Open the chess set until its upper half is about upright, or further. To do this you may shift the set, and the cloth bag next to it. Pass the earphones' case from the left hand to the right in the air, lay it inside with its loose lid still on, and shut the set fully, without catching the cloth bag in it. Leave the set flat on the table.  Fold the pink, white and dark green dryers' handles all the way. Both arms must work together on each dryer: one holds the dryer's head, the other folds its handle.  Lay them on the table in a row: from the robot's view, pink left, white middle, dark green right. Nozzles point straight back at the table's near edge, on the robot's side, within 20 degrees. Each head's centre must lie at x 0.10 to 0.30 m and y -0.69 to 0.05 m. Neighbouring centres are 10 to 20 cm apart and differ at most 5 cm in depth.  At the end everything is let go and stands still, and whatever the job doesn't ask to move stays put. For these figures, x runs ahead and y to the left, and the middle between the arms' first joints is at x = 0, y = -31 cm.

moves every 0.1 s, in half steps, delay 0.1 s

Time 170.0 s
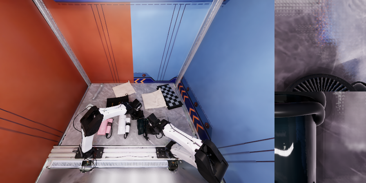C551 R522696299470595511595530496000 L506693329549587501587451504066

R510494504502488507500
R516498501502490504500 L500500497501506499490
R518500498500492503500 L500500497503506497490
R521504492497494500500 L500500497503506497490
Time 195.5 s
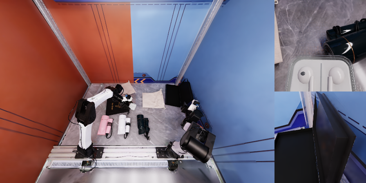C551 R610666350530517594594510468060 L484668346580552469466496406057

R342480530503424506500
R327480529502416507500
R348480524504424507500
R339476522504420507500
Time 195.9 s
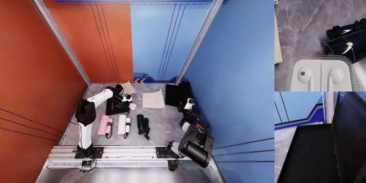C551 R600666353518520596598508480060 L484668346580552469466496406057

R344472520504424507500
R358468517507430507500
R349464515509426505500
R335468512507420507500
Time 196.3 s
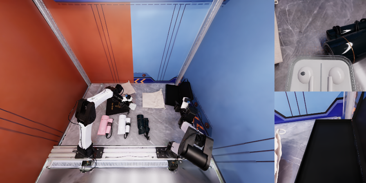C551 R592666354506524597599508492060 L484668346580552469466496406057

R345468510507424507500
R353464505509426508500
R347464499509424508500
R356464499509428508500
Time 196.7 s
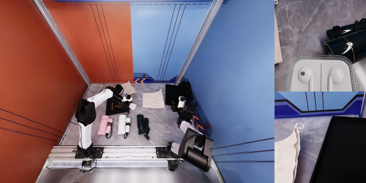C551 R584667356494527596600506504060 L484668346580552469466496406057

R340464495509422508500
R348464492509426508500
R330462488507418510500
R352462485509428511500
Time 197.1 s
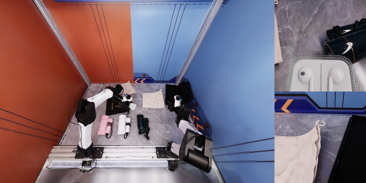C551 R574667357482529594598504518060 L484668346580552469466496406057

R344460479509424511500
R351462478507426513500
R332462474507418513500
R355460473509428514500
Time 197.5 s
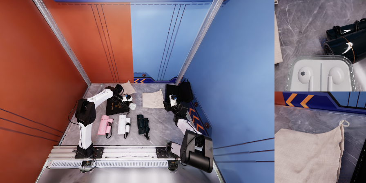C551 R564667358470532590595502531060 L484668346580552469466496406057

R348464466506424514500
R356466463506428514500
R337464460505420513500
R360466459505428515500
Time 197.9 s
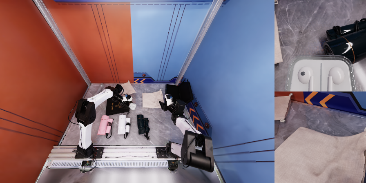C551 R555666358459534585590500544060 L484668346580552469466496406057

R351468454502424516500
R360470453501428517500
R343472443499422516500
R365472445499430518500
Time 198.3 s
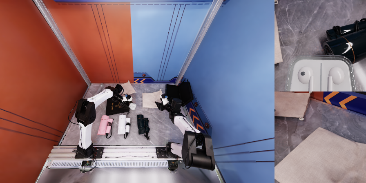C551 R545666357449537578583497556060 L484668346580552469466496406057

R361472435499428518500
R378472440498434520500
R359470431498428520500
R352470424496424519500
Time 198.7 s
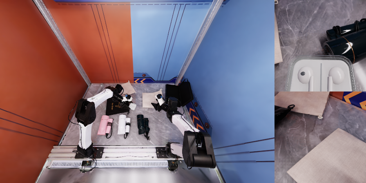C551 R536667355441540570575496566060 L484668346580552469466496406057

R368470428498430520500
R389468431498438523500
R390474427495438523500
R377476420495432523500
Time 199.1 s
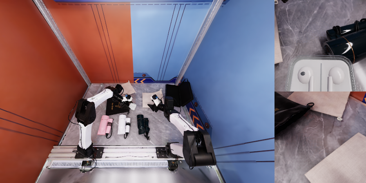C551 R528667353434543562567495574060 L484668346580552469466496406057

R369476418495430523500
R380478417495434523500
R391478420496438524500
R401478424495442526500
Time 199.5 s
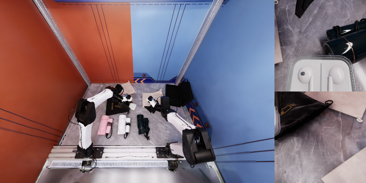C551 R519670349429546553557494582060 L484668346580552469466496406057

R407476426495444526500
R413472426494446527500
R419468429495450528500
R421468429494452530500
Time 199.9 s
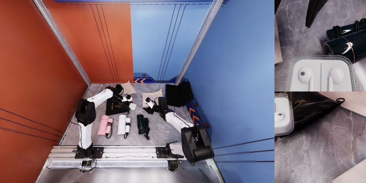C551 R516672348427548548552493585060 L484668346580552469466496406057

R421470429492452529500
R421474426492452529500
R423476425492452529500
R428472427492454529500
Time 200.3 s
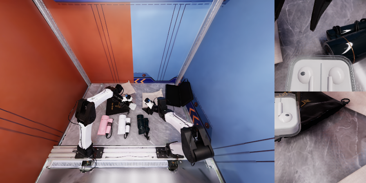C551 R514673347426549547550493586060 L484668346580552469466496406057

R431472430492456529500
R434472430492456529500
R434472430492456529500
R436472431492456529500
R436472431491458530500
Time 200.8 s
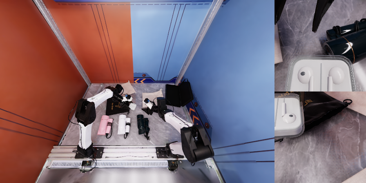C551 R513673346425549546548493587060 L484668346580552469466496406057

R440472435491460530500
R452472443492464529500
R460468455494468524500
R468470461495472523500
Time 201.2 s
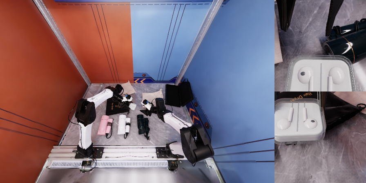C551 R509673342421546539542496590060 L484668346580552469466496406057

R472474465495476520500
R478478471496480516500
R482482475496482513500
R487486479499486510500
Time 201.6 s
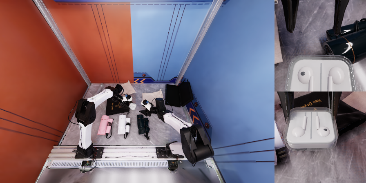C551 R507671340416543534537499593060 L484668346580552469466496406057

R490488485499490507500
R493492490499494504500
R497494494
R499496499
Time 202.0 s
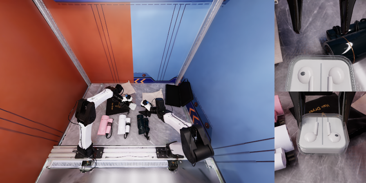C551 R505670338413540530533501594060 L484668346580552469466496406057

hold
hold
hold
R493498504500502500525
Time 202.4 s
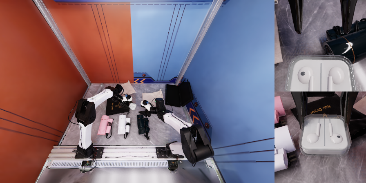C551 R505670338413539529532501595060 L484668346580552469466496406057

R485498510500504500525
R476498513501506499513
R472498523504508498500
R470500532504510498500
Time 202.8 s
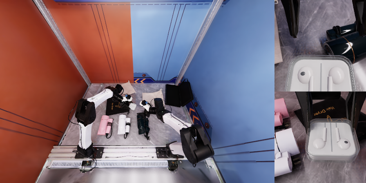C551 R502669337412539527531503595084 L484668346580552469466496406057

R466502539503512497500
R477504536503512497500
R480502536504510498500
R481502535504510498500
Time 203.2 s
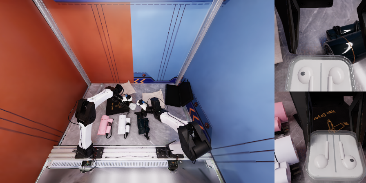C551 R496669338413539528532503595084 L484668346580552469466496406057

R480502533504508498500
R481502529504508498500
R484502529504508498500
R487504529504508498500
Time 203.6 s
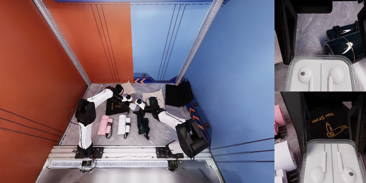C551 R493669340413539529533503595084 L484668346580552469466496406057

R485504527503506497500
R485504527503506497500
R487504526504506498500
R494508521503508497500
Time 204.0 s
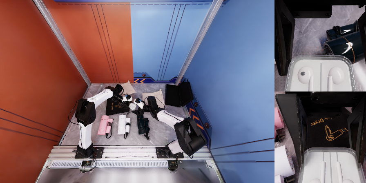C551 R491668341413539529532502595084 L484668346580552469466496406057

R499510521503508497500
R501508520503506497500
R502506518504506498500
R502506518504506498500
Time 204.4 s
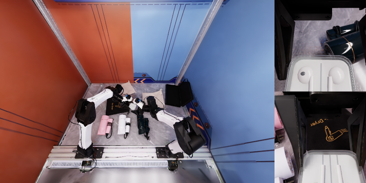C551 R490669342413540530533502594084 L484668346580552469466496406057

R502504516503506500500
R500502511
R502500507
R502500504
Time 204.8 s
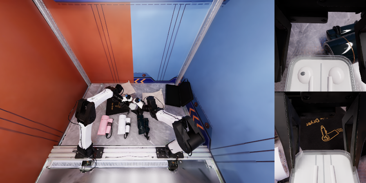C551 R490670344414540532535501594084 L484668346580552469466496406057

hold
hold
hold
hold
R499502499499498499465
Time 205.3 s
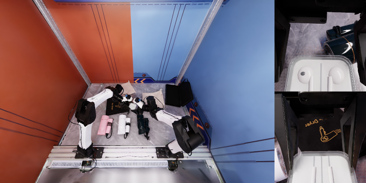C551 R490669344414539533536501593084 L484668346580552469466496406057

R499500499499498499465
R500500497499498499481
R501500499499500499492
R501500499499500499492
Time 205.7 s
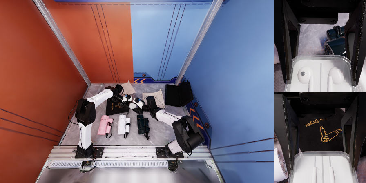C551 R490669344414539532535501594057 L484668346580552470466496406057

R500500497499500499492
hold
hold
hold
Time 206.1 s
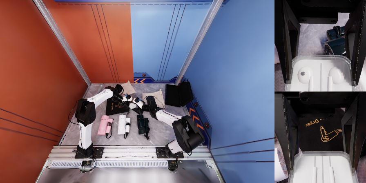C551 R490669344414540532535501594057 L484668346580552470467496406057

hold
L501500499500502500528
L501500499500502500528
L500500500501502501519
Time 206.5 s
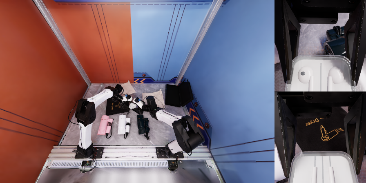C551 R490670344414540532535502594057 L484668346580552469467496406074

R499494501
R499494501
R499492501 L503500503
R499494501 L503502503
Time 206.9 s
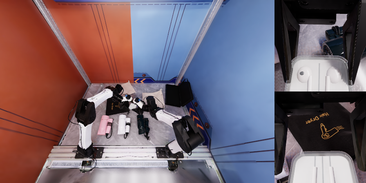C551 R490670344415541532536502593057 L484668346580552469466496406084

R499494501 L501504501
R518492498 L482502508
R539492496504502501490 L462498514
R558492511504512501490 L438494522499496501500
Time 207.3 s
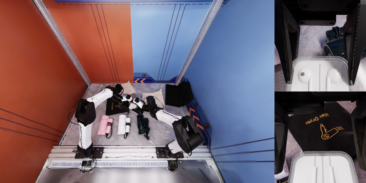C551 R491670344415541533536502593057 L483667346580552469465498406084

R570498525500520500490 L423498526496490502500
R556504525497518500490 L430504519493490504500
R558506532496520499490 L441506507493484504500
R562506539496524499490 L450502500493478504500
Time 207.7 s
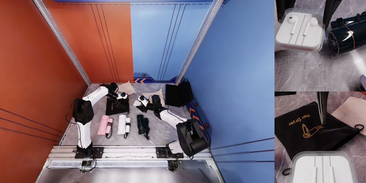C551 R501667349418538542546500589057 L473665351581552474470498405084

R568502547496530499490 L452500499495472506500
R571500553496534499490 L451486509500466506500
R570498554497534500490 L452480516503464506500
R571494559497534500490 L454484517503462506500
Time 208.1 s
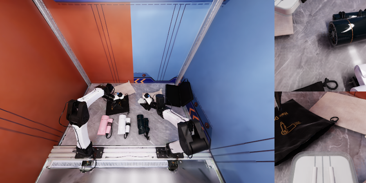C551 R511667356426540554559500581057 L466665350582554482482494402084

R574494561500534500490 L454490517500462506500
R575498563500534500490 L454494517500460506500
R577506561497534500490 L455494518500460506500
R578512560497534500490 L455492518502460504500
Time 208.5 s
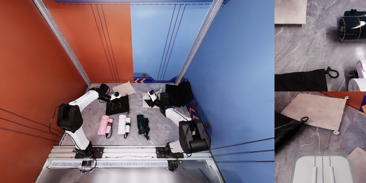C551 R523665365436539566572500569057 L459664350583556495499493400084

R581508560497534500490 L454490520502460504500
R581504560500534500490 L454490520502460504500
R582504558500534500490 L453492521502458504500
R584504557500534500490 L451492520503458506500
